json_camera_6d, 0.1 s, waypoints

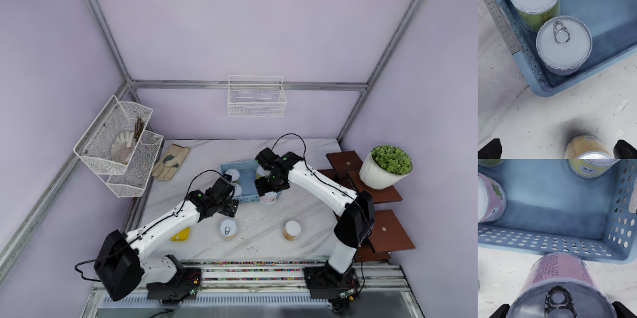R 128 131 838, -7 46 89, 96 -22 19, 74. L -65 182 824, 15 16 97, 93 30 -20, 87. Camera 892, 1 -63 -77
{"right": {"position": [0.128, 0.131, 0.838], "rotation": [-0.285, -0.860, 0.423, 0.956, -0.222, 0.193], "gripper": 0.074}, "left": {"position": [-0.065, 0.182, 0.824], "rotation": [0.324, -0.940, 0.108, 0.933, 0.299, -0.197], "gripper": 0.087}}

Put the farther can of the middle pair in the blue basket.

{"right": {"position": [0.134, 0.089, 0.864], "rotation": [-0.136, -0.901, 0.412, 0.990, -0.107, 0.093], "gripper": 0.060}, "left": {"position": [-0.060, 0.216, 0.807], "rotation": [0.470, -0.878, 0.089, 0.845, 0.419, -0.332], "gripper": 0.088}}
